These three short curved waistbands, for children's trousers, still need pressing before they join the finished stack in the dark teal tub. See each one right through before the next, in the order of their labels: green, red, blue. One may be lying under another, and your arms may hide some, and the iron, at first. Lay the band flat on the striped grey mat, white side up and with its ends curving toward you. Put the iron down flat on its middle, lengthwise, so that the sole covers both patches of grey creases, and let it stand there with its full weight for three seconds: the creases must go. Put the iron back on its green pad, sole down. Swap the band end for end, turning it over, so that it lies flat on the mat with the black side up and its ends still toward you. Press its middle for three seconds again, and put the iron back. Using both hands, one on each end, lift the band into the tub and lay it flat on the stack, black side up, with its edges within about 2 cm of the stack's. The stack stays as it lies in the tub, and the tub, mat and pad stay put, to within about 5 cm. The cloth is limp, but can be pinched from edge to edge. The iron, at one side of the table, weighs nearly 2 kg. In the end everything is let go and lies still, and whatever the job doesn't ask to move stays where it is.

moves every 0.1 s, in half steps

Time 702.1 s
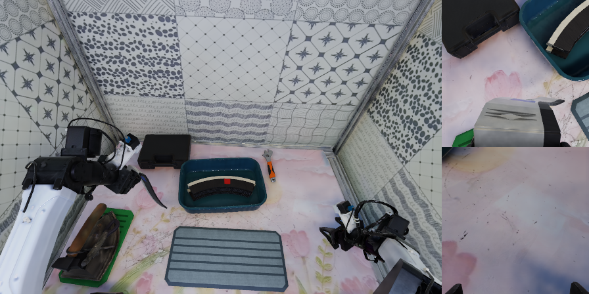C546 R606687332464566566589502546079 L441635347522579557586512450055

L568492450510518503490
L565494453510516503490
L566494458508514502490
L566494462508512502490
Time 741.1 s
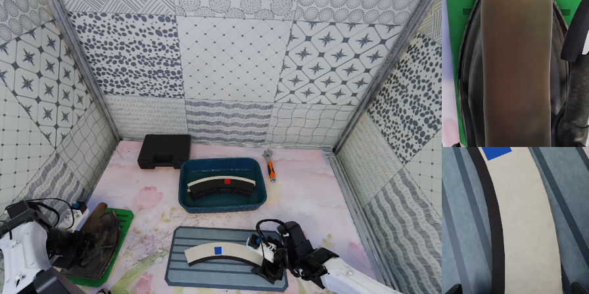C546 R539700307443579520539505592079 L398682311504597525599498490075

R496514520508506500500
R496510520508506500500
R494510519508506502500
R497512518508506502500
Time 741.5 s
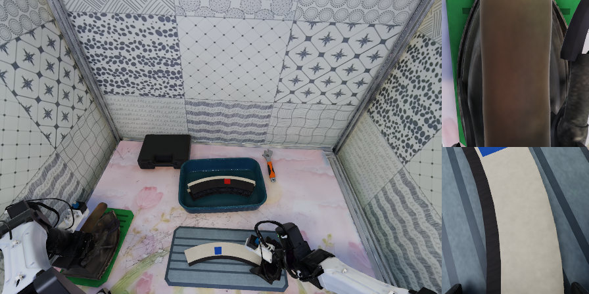C546 R539703307442579521539504592079 L398682311504597525599498490075

R498512514506504502500
R501512509
R505512504
R506512502
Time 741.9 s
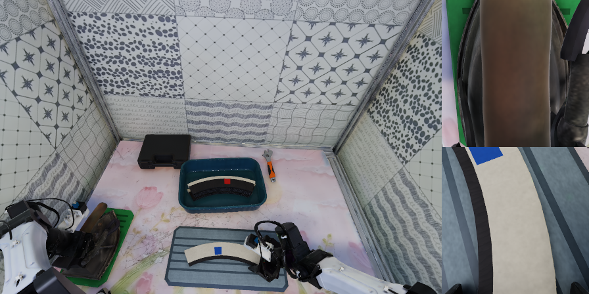C546 R538703309441577524539502592079 L398682311504597525599498490075

R506512500497504497500
R507512498497504495500
R507510498497504495500
R509510497497504495500
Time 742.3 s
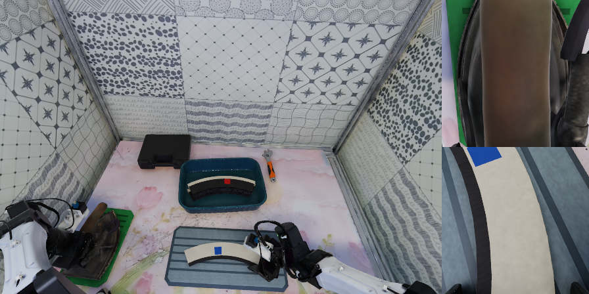C546 R537703310441577524539501592079 L398682311504597525599498490075

R508510496497504495500
R508510496497504497500
R508510494497502497500
R508510494495502496500
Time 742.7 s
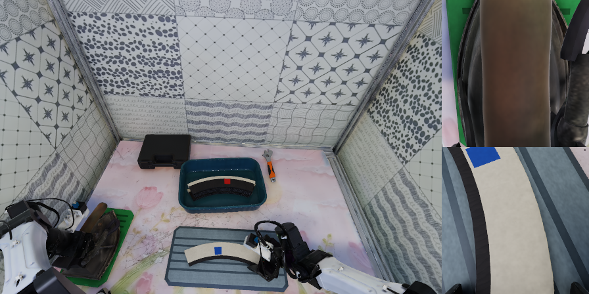C546 R537703310440576525540501592079 L398682311504597525599498490075

R508510494495502496500
R508510494495502496500
R508506494495502496492
R508502494495502496492
R506502494497502497484
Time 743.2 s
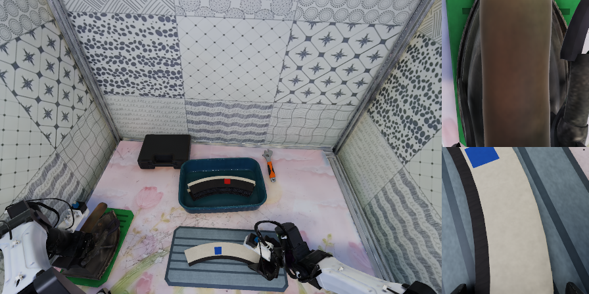C546 R537703310441576525540501592072 L398682311504597525599498490075

R506500495497500497484
R506500495497500497484
R504500495497500497484
R514472494497500497484
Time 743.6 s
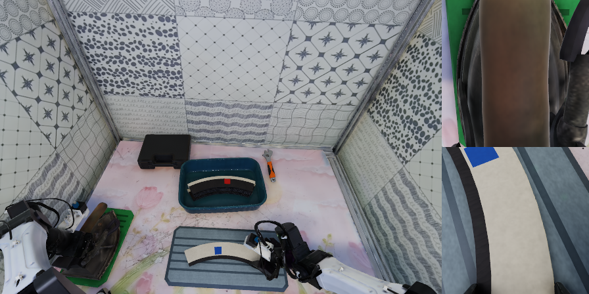C546 R537703310441577525541501591055 L398682311504597525599498489075

R523444495499500497484
R522440496499498497492
R524422505508494494492
R526408512516490488492
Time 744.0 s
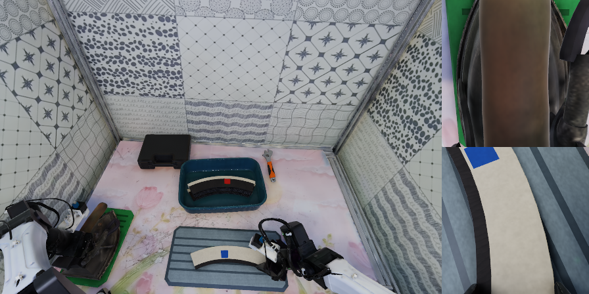C546 R543699306448583521543504590055 L398682311504597525599498489075

R531394516521488486490
R538390514524486482490
R543394509523484480490
R547398504522484477490
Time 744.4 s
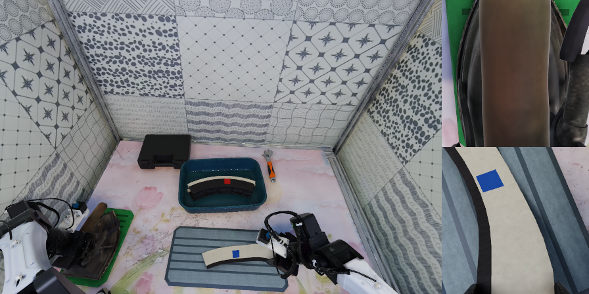C546 R549687307455586524540495591055 L398682311504597525599498489075

R532418506519486485490
R532418506519486485490
R536412505520486483490
R541394511525486481490
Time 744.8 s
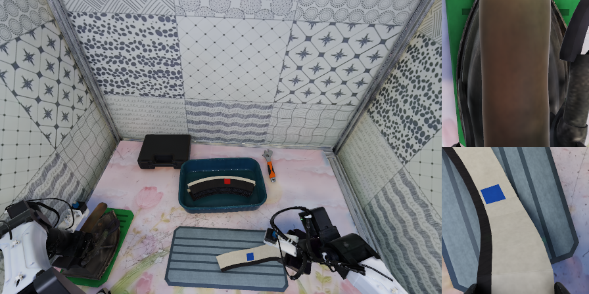C546 R556679306465590524535489593055 L398682311504597525599498489075

R527408513525486487490
R531412510525486487490
R538412506522486484490
R543396509527486481490
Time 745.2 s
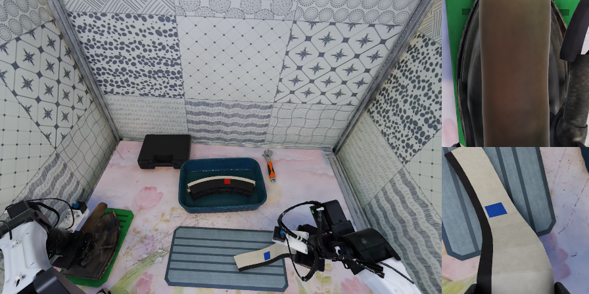C546 R563667306475592528529479593055 L398682311504597525599498489075

R530410511525486487490
R531416508523486486490
R536416505522486484490
R543398509525486481490
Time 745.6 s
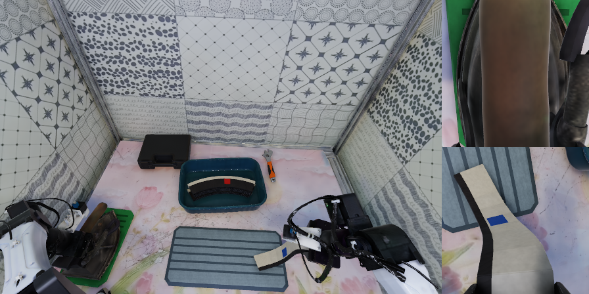C546 R569659305482593531524474593055 L398682311504597525599498489075

R530412511524486484490
R531416508522486484490
R537418503522484482490
R544402506526486479490
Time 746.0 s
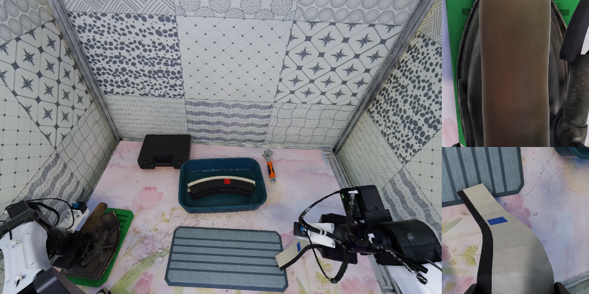C546 R575649305490593535518467593055 L398682311504597525599498489075

R531416508524486482490
R485450508520486490490
R447482509516488497490
R419490512514494502490
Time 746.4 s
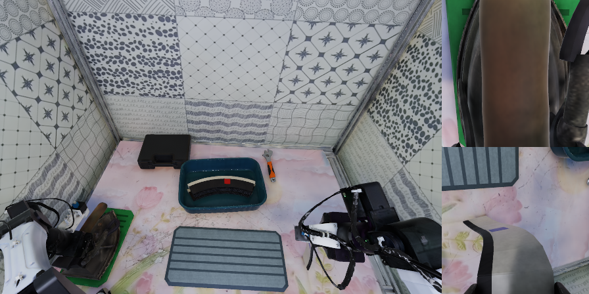C546 R574643304495593537504463593055 L398682311504597525599498489075

R414490519515506505490
R414484527518514510490
R413482531519518512490
R410482533521520515490
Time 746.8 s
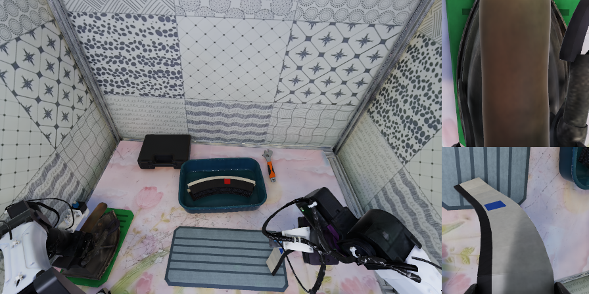C546 R561646303498593535499465594055 L398682311504597525599498489075

R406480533520518517490
R403478530521516519490
R400478532520514523490
R402488532517512518490
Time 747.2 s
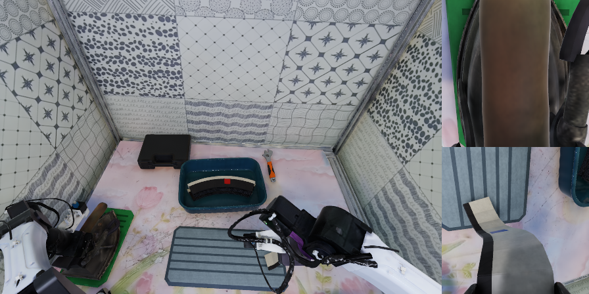C546 R550650304503593537500463593055 L398682311504597525599498489075

R404500533512510514490
R406510533508506509490
R404516533506504508490
R404516531506502508490
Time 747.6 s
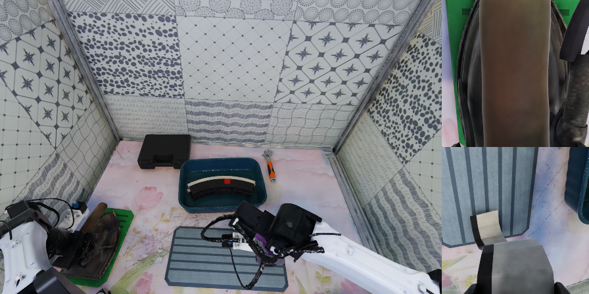C546 R537658306511593534499466594055 L398682311504597525599498489075

R403518528504500508490
R404522526504500508490
R404526525503500505490
R405530521501500504490
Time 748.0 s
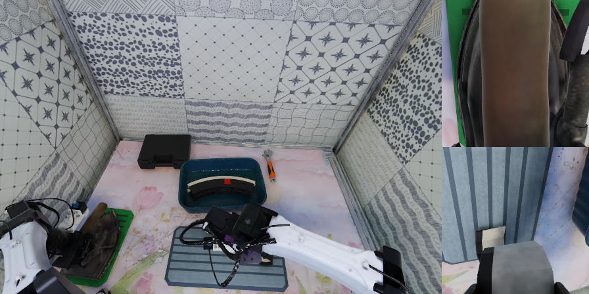C546 R527667308519593530496470595055 L398682311504597525599498489075

R407532521501498504490
R410536520499498504490
R411538518499498502490
R411540516497498501490
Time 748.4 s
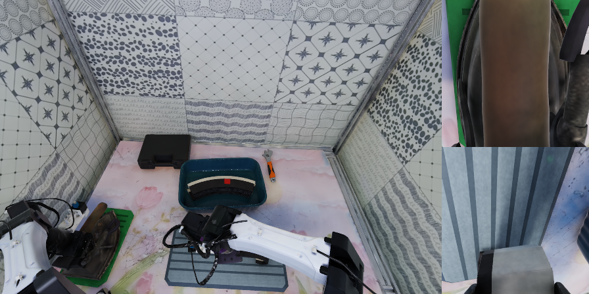C546 R516677310526593527492474596055 L398682311504597525599498489075

R412544512496498501490
R436522509
R444520505497498503490
R449516503496498505490
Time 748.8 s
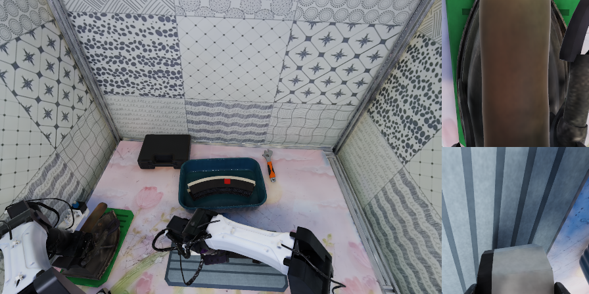C546 R509685312531592525490477597055 L398682311504597525599498489075

R442520505497498503490
R453514502496498505490
R460510500496500505490
R465504499496500505490
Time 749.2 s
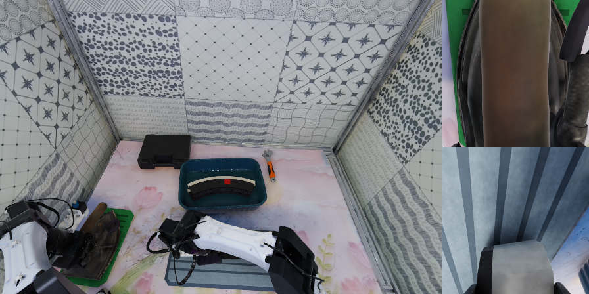C546 R504690312534591524489479597055 L398682311504597525599498489075

R463504499496500505490
R463506497496498505490
R466506496496498505490
R468504496496498507490
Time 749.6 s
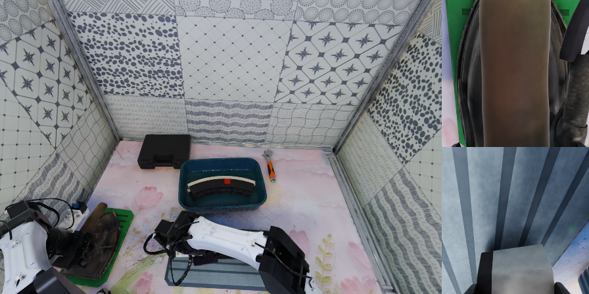C546 R502692313536590523488480597055 L398682311504597525599498489075

R467504498496500507490
R467504498496500507490
R470500497496500507490
R474496496497500510490
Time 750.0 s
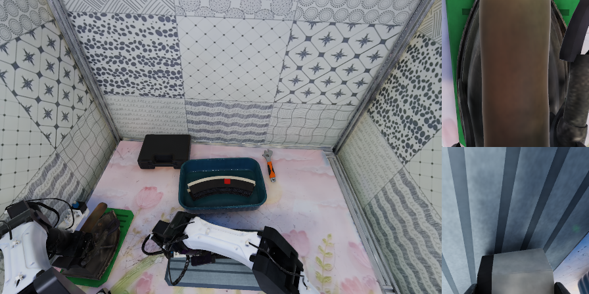C546 R501694313538590522487481597055 L398682311504597525599498489075

R476492495497500510490
R478492495497500510490
R478492495497500510490
R478492495497500510490
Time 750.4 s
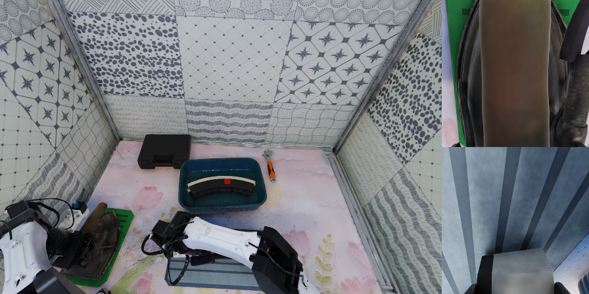C546 R500694313537590522488482598055 L398682311504597525599498489075

R480492496499500510490
R487496496498500506490
R492500498
R494498500
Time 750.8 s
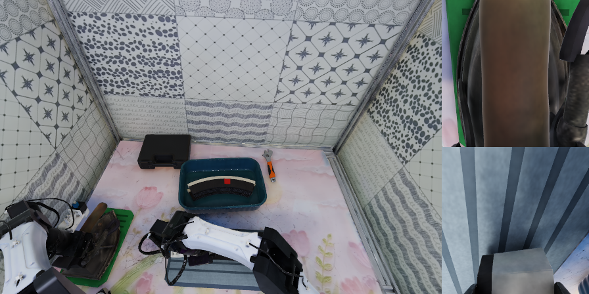C546 R498693312534592521488482598055 L398682311504597525599498489075

hold
hold
hold
hold
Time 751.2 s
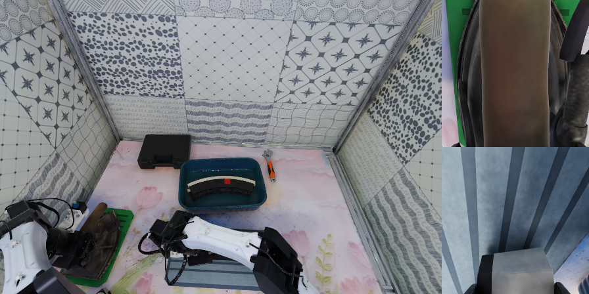C546 R498693312534592521488482598055 L398682311504597525599498489075

hold
hold
hold
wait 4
R499500502502500501525 L500498500498500499460
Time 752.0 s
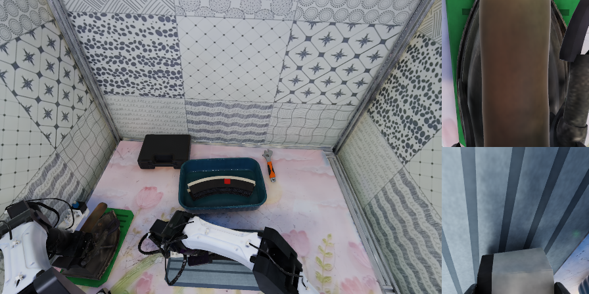C546 R498693312534592521488482598058 L398682311504597525599498489066

R499500502502500501525 L500496500497500497460
R499500502502500501517 L499496502498500499460
L497496501498500499464
R497470497503500503500 L496496501498498499468
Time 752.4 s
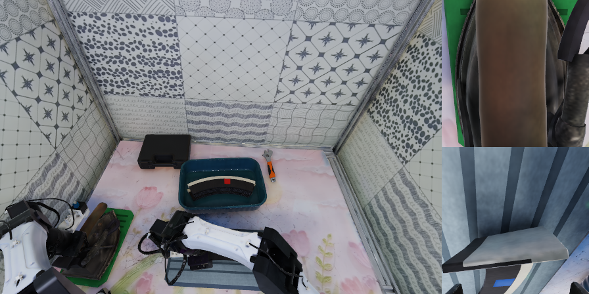C546 R498693312534592521489482598078 L398682311505597525599498489033

R494440494505500506500 L495496503498498499468
R495436494505498506500 L495496503498498499468
R526438491501504511500 L495496503
R562446490495508515500 L496496501
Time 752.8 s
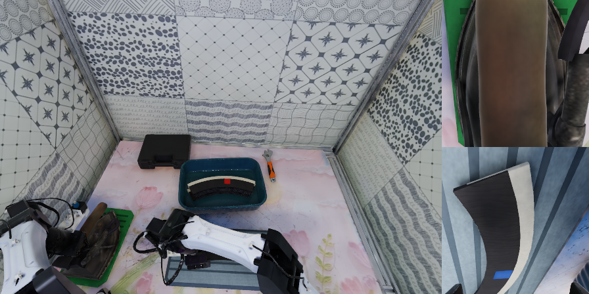C546 R497688311531593522489481598078 L398682311505597524599497489033

R585452491496514526500 L497498501
R583454497499516542500 L497498501
R576468505502518549500 L497498501
R567480506501516551500 L497498501
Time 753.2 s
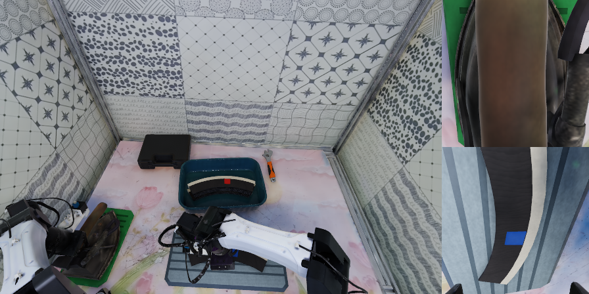C546 R514683309521596518501481598078 L398682311505597524599497489033

R557486505502514553500 L497498501
R558488503502512553500 L497498501
R558486503502510553500 L497498503
R558484503502508553500 L497498503
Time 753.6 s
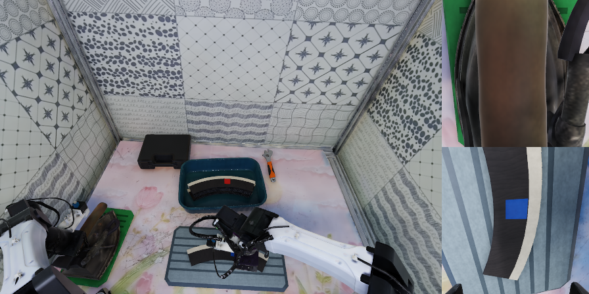C546 R529682308503599516515483598078 L398682311505597523599497489033

R556486503503508551500 L497498503
R556486501503506551500 L497498501
R557486499503506549500 L495474509505500504490
R559486498503506549500 L493452515511500505490
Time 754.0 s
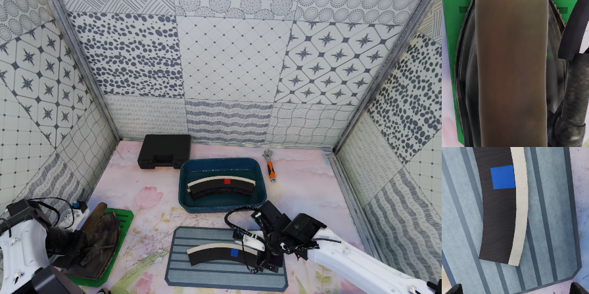C546 R543681308484597517529488595078 L398682311506597523599497489033

R556488496504504547500 L488424524516502509490
R552488495504500547500 L484398531525502514490
R529490494505494539500 L483394534528506517490
R525488493507492538500 L482406545534508517490
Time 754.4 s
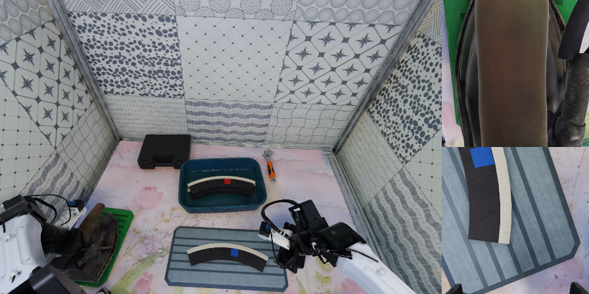C546 R554680309470593520540493592078 L398678309507598517600494493033

R524490491508492536500 L483424549536510518490
R531490489506494533500 L486434546534510517490
R514490488506490527500 L487438542533510515490
R505490485505488525500 L487438542533510515490
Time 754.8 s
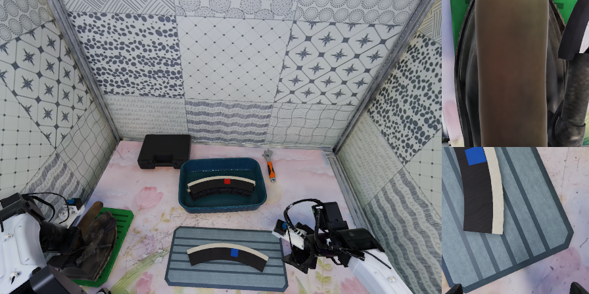C546 R561679309458588522543498590078 L398676310506598518600495493033

R505494485505490523500 L486438544534510517490
R509494486504494520500 L486442544533510515490
R508494488505494518500 L489450541531510514490
R504492489507492519500 L493464536525508508490
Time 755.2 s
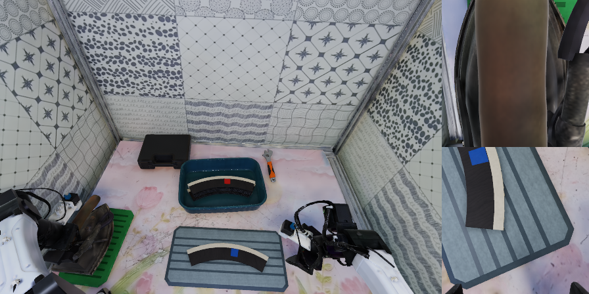C546 R564679308453585522544501590078 L397670312501597526600501490033

R504494489505494518500 L495482528518506503490
R504496489505494518500 L497494518510502501490
R502496488503494518500 L496500511506500502490
R497498489504494514500 L493500508
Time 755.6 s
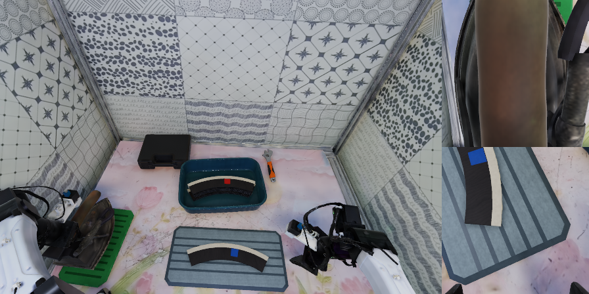C546 R567679308449583523545502589078 L397668314502595530599502488033

R490496491505492512500 L493500508
R488496492505492510500 L494500506
R488496492505494510500 L496502505
R490496493503496509500 L499502504
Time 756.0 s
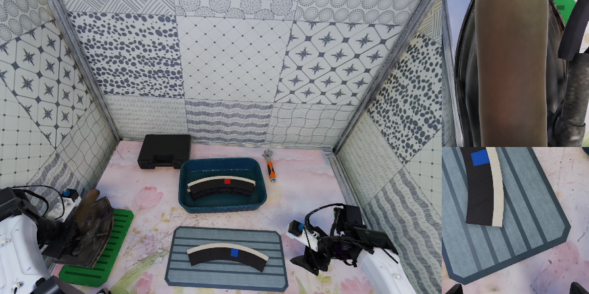C546 R567678308448582523542502591078 L396668315500595532599503488033

R492496493503498509500
R493496496504498508500
R493498496 L503504499
R494498498
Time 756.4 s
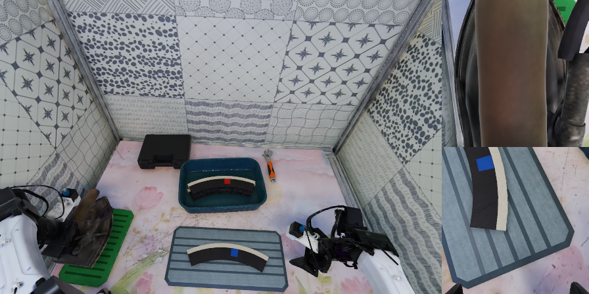C546 R566678307445580523542502591078 L396668315500595532599504489033

L503504499
hold
hold
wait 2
L519502500499512497490
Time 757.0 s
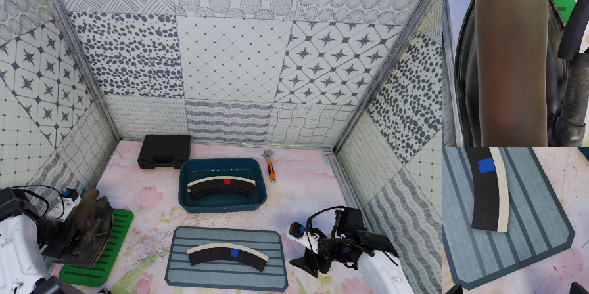C546 R566678307444580523541502591078 L396668315500595532599503489033

L535500501496524499490
L559496500492538498490
L578494497489550496490
L590492488485554493490
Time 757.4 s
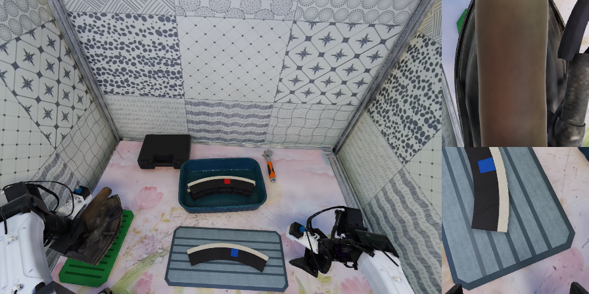C546 R566678307444580523541502591078 L403668318505595531596504472033

L592492481483554493490
L589490478482554492490
L587486477483554495490
L584484478483554495490
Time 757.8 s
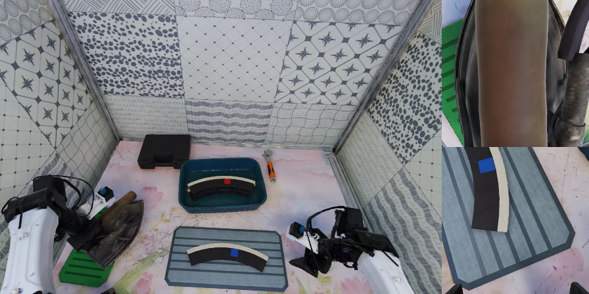C546 R566678307444580523541502591078 L416668318515596523584500446033

L582480478482554497490
L579478475480554496490
L576480471478552497490
L573486468474552496490
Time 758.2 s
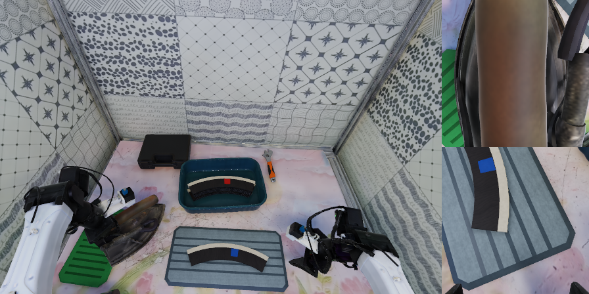C546 R566678307444580523541502591078 L429666320520596518565500424033

L571494466470552497490
L575500463471548499490
L580500460473544500490
L582498459476540503490
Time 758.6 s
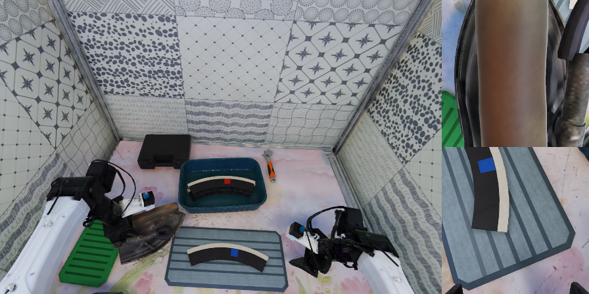C546 R566678307444580523541502591078 L442665320525596510542498409033

L580498460477536505490
L575500463479532506490
L571504466481530509490
L570504472482530511490
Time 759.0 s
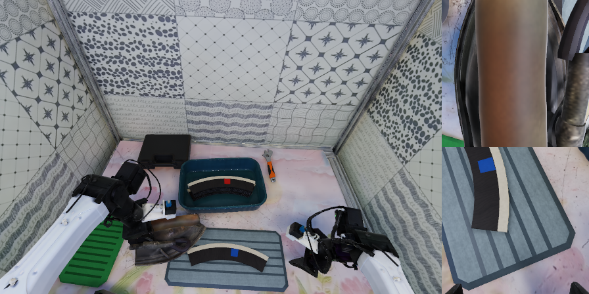C546 R566678307444580523541502591078 L457665316527596502521496402033

L570504478486532512490
L568504484489528513490
L565504487491524514490
L564506491493516515490
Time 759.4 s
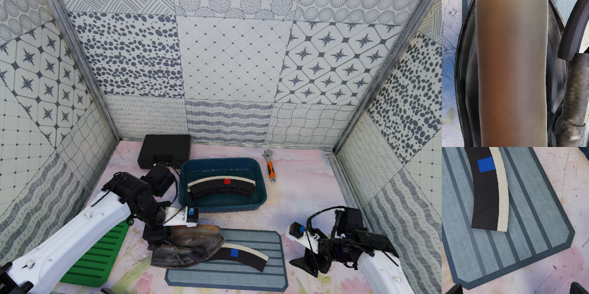C546 R566678307444580523542502591078 L472666314527596496503495400033

L563506493495510515490
L564508495498506514490
L563506499498502514490
L566506504500502513490
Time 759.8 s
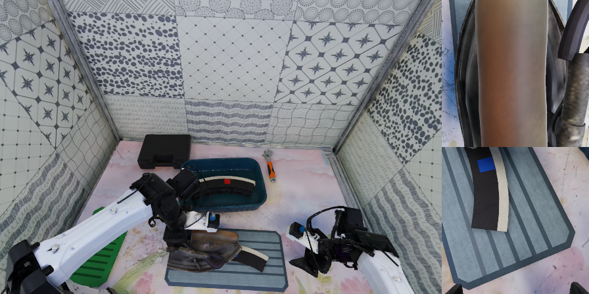C546 R566678307445580523542502591078 L486668313526596493495494400033

L567506506503502511490
L566506510507502513490
L563504512507502513490
L553518512507502511490
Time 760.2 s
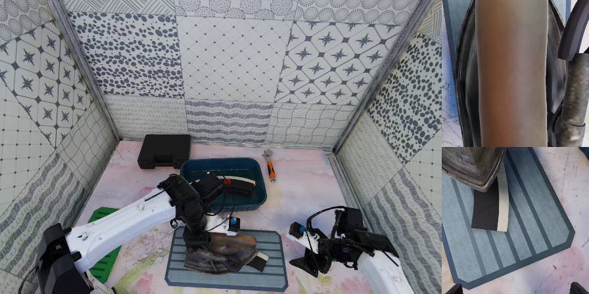C546 R566678307445580523542502591078 L500670312526596492491494401033

L541532515507500511490
L517550514507498511490
L498560514507496513490
L486564512506496514490
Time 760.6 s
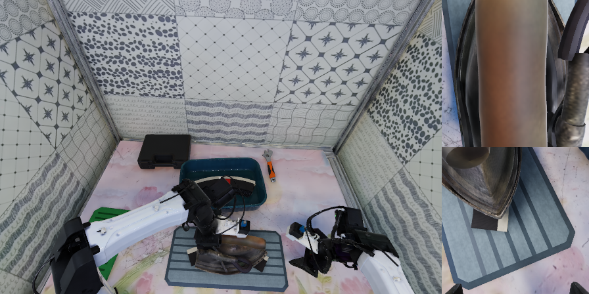C546 R566678307445580523542502591078 L506675313528596493490496401033

L479552508505498516490
L479544508505498516490
L481538509506498514490
L484536510507498513490
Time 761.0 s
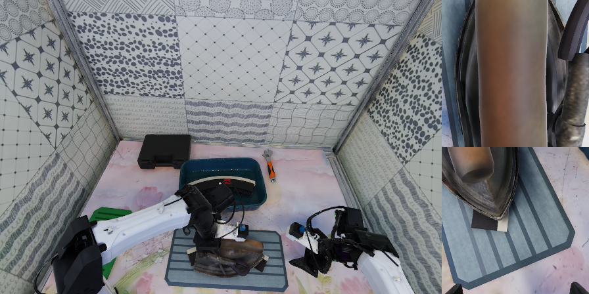C546 R566678307445580523542502591078 L505681313526596493491495401033

L484536510507500513490
L484542510507500513490
L484548510507500513490
L482554509507500513490
